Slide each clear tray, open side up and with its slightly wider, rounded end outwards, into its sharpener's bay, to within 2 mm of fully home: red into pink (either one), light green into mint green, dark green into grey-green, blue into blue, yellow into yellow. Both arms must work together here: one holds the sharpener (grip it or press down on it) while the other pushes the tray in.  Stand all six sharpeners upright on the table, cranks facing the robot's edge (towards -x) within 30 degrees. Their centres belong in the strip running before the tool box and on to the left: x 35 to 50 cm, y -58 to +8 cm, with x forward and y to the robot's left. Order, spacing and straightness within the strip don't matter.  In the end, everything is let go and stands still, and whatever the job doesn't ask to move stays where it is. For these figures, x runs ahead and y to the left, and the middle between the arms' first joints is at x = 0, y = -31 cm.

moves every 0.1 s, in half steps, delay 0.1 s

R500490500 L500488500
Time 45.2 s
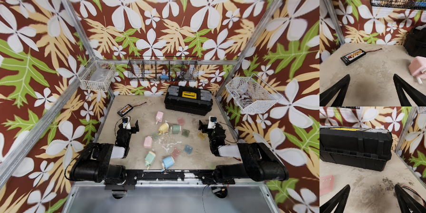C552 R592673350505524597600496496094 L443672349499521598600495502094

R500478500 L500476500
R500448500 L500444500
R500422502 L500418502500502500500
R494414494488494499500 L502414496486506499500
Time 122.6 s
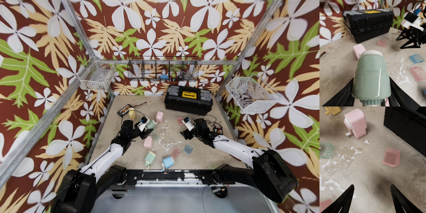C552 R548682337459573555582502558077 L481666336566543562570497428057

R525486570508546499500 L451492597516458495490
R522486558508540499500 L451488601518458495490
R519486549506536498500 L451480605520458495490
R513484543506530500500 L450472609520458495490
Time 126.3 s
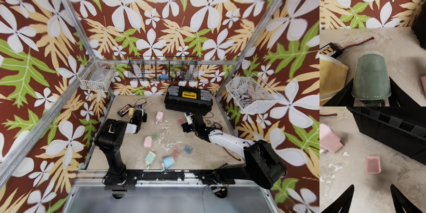C552 R552680347476572566594500534077 L460689378504553585600500495057

L496508496
L496508496
L496508496496498502523
L496508496496498502523
L498508496496498502521
L500492502
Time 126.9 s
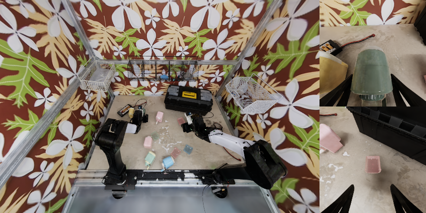C552 R552680347476572566594500534077 L460692377503556583600501496079

L502482506
L501480508506500496500
L503480508506502496500
L503480508506502496500
L506468506506502496500
L506456506506502496500
L506424506
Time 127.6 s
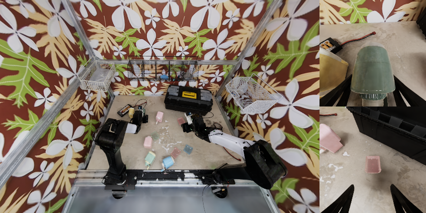C552 R552680347476572566594500534077 L459692376502557582600501497079

L504400504
L504388502
L502394496
L501434490492502501500
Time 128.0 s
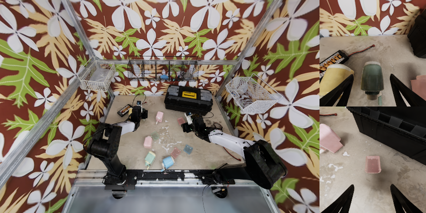C552 R552680347476572566594500534077 L460674379503551586600500497079

L499472484488502503500
L516506473486504503500
L532518466488506501500
L555516456492512501500
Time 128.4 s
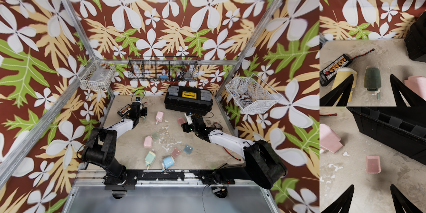C552 R552680347476572566594500534077 L460668378503553585600500496079

L568514447496514502500
L568518441496514502500
L566520443496514502500
L566518446496514502500
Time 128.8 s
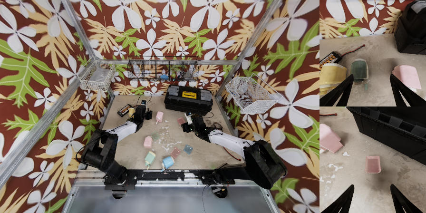C552 R552680347476572566594500534077 L474670369512556582599500486079

L566516446498516500500
L545510461498510500500
L539510465500508500500
L534506470500506500500
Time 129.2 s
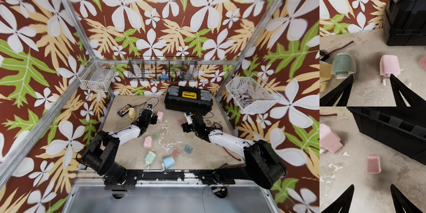C552 R552680347476572566594500534077 L483672363518557580598500478079

L538508467500506500500
L534506470500506500500
L524506474
L516506479
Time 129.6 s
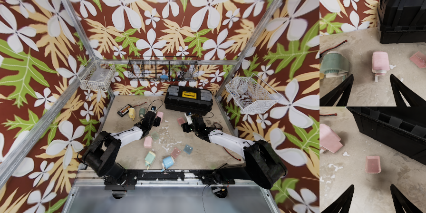C552 R552680347476572566594500534077 L490673359522557579596500473079

L511506483502500500500
L511504485
L509504485502502500500
L511504485
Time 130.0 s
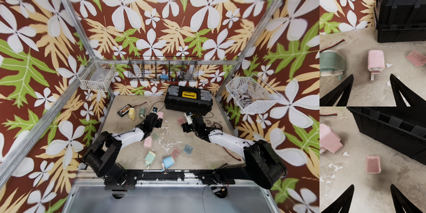C552 R552680347476572566594500534077 L493674357523557579596500472079

L511506485
L507504486
L503504490
L496506494
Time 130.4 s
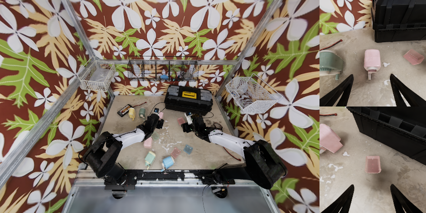C552 R552680347476572566594500534077 L495674356524557579596500471079

L496506494
L496506494
L496506494
L496504494
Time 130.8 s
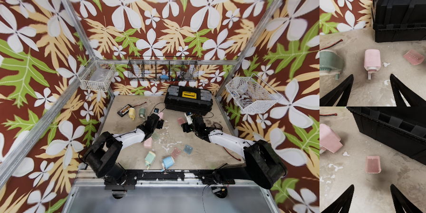C552 R552680347476572566594500534077 L495674356523557579596500472079

hold
hold
L500496500
L502496500
